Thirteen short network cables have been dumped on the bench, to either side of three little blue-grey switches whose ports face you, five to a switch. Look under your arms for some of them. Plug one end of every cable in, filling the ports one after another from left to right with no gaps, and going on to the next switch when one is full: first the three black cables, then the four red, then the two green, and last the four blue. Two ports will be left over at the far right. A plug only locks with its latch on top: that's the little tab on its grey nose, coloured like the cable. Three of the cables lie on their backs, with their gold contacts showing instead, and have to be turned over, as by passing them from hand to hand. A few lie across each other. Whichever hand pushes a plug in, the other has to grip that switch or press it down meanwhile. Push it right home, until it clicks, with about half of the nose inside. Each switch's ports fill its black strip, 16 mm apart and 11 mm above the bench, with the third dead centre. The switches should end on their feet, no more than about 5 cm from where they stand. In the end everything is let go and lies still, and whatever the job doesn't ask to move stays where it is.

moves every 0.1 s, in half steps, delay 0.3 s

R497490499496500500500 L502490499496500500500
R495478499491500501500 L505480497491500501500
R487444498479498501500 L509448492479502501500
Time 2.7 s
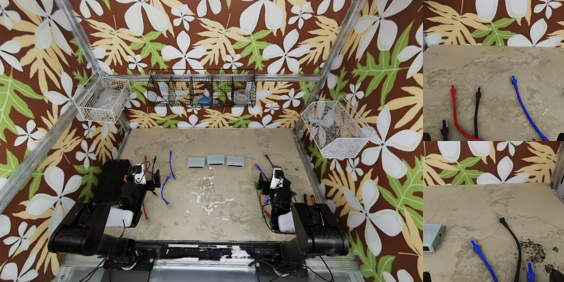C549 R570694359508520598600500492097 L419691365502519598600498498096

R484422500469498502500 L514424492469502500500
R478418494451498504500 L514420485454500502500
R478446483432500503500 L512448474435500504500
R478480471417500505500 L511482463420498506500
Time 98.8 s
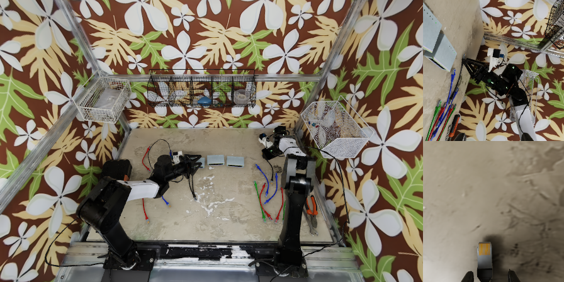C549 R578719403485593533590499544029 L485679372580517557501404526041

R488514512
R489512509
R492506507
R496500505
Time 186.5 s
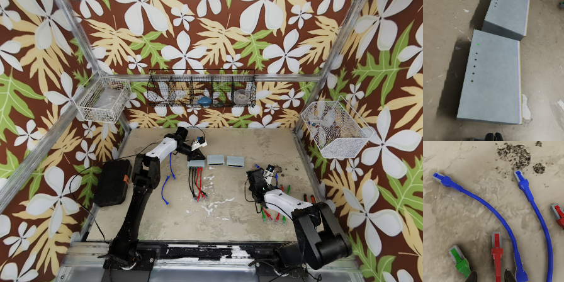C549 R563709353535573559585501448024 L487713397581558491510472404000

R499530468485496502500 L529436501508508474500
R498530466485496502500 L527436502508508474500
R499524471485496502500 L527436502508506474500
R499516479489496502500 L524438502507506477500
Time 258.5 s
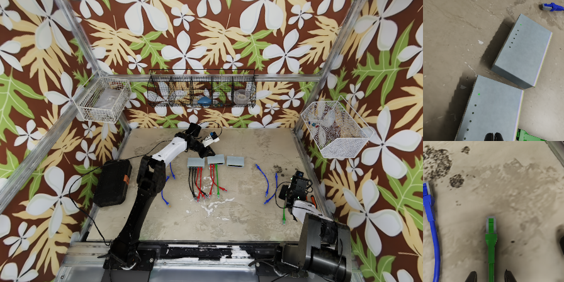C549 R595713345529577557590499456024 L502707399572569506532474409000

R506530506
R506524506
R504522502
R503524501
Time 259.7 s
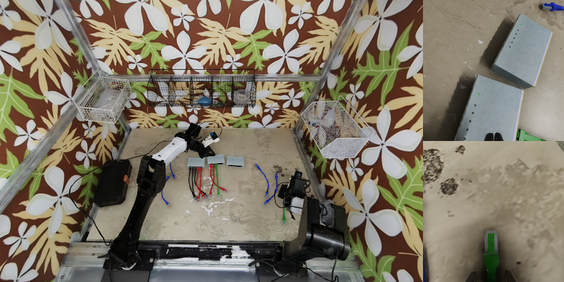C549 R597719349530575559589500455024 L502707399573569506532474409000

R498514492
R498510497 L501496502
R499504498
hold
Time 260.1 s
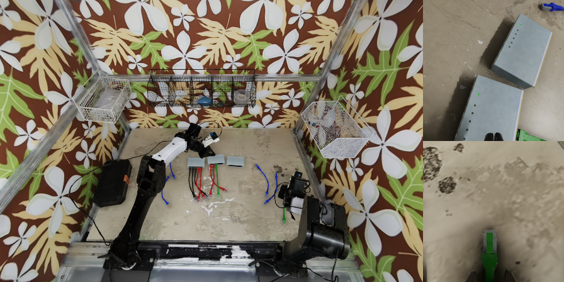C549 R597720349530576558589500455024 L502707399573568506532474409000

hold
hold
hold
hold
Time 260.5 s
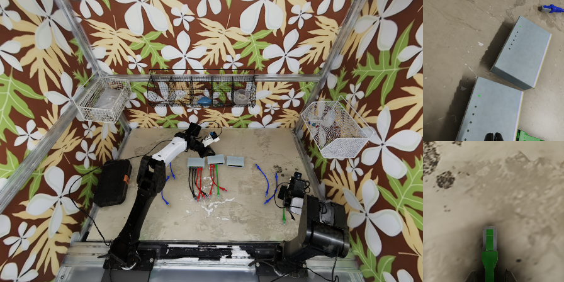C549 R597721348529576558590499455024 L502706399573568506532474409000

R500500500500502500476
R500500500500500500476
R500500500500500500491
hold
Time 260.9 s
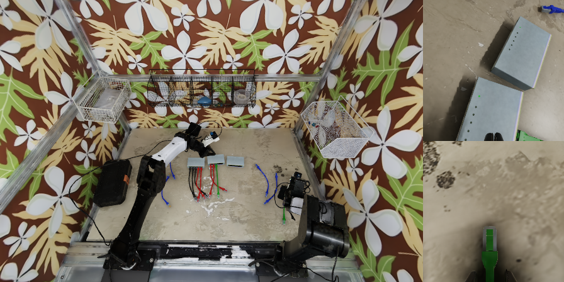C549 R597721348529576558590499456017 L502706399573568506532475409000

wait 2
R496492498
R495482496
R491454489 L500506500
R487426482 L500510500
R488424484 L500510500
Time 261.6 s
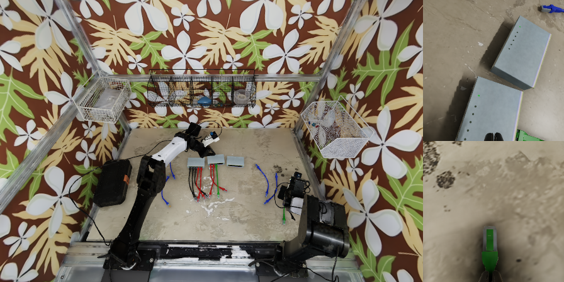C549 R597721348529577557590499456005 L502706399573568506532474409000

R482422485 L500514500
R474424483 L500518500
R469418479495498503496 L500520500
R478434483 L500522500
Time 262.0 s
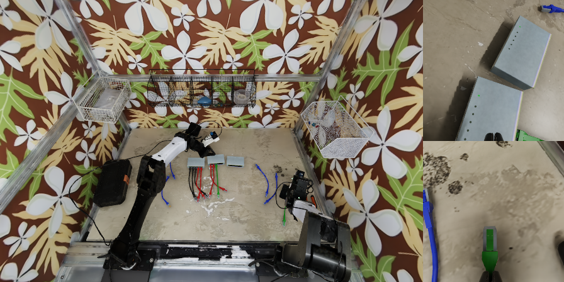C549 R596711346530575559590500456005 L502706399573568506532474409000

R468442486497500502496 L499524498
R454446486495500503496 L499528498
R441432491497498502496 L498530497
R457432495 L499528498
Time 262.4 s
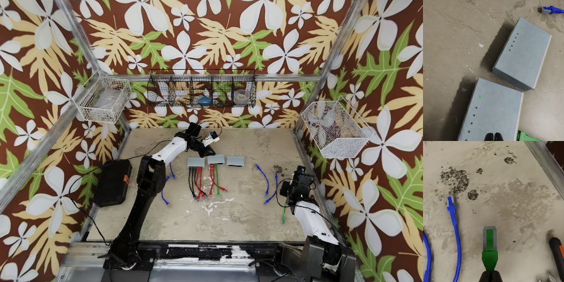C549 R592700344528575560591500458005 L502706399573568507532475409000

R455438499502502499496 L498530497
R447450497498500501496 L499530498
R433448501500498500496 L499532498
R450450502 L499530498
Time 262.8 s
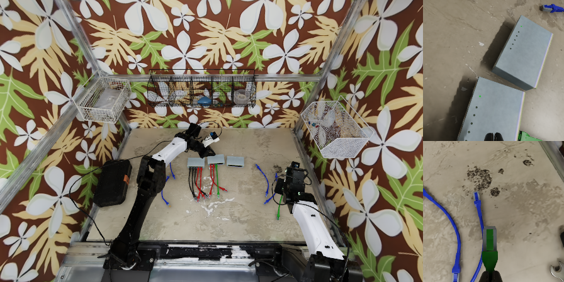C549 R583692344524576561593500463005 L502707399573568507532475409000

R450460509504502500496 L498532497
R445470514504502500496 L498534497
R429474522504496500496 L498536497
R447476520 L499532498
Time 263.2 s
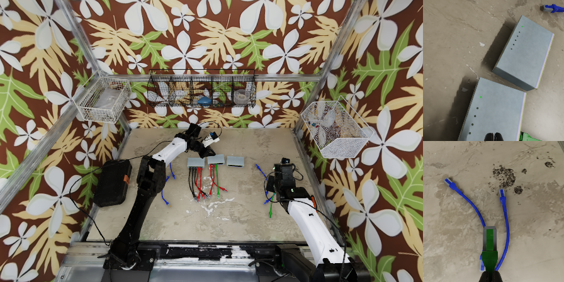C549 R572687345520577561595500469005 L502707399573568507532475408000

R448476522504502500496 L498530497
R444476527506502499496 L498532497
R425476531507496500496 L498532497
R445478526507500500496 L498530497
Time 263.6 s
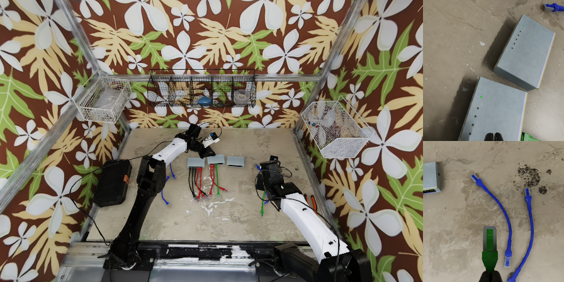C549 R560687347516577561597500475005 L502708399573568507532475408000

R446474527510500501496 L498528497
R441472533512500500496 L498524497
R422470537512496500496 L499520498
R441472533511500503496 L500514500
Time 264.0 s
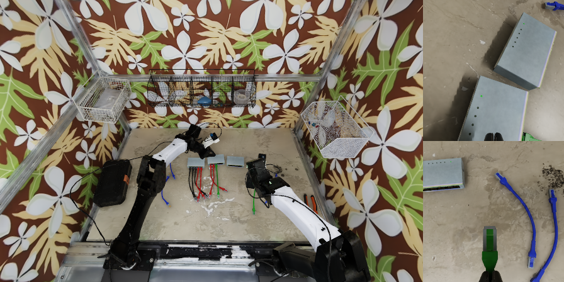C549 R550687350513578561598499480005 L502709399573568507532475408000

R441470533511500503496 L500512500
R437470535511498503496 L500512500
R418472538510494501496 L500508500
R437474531510496501496
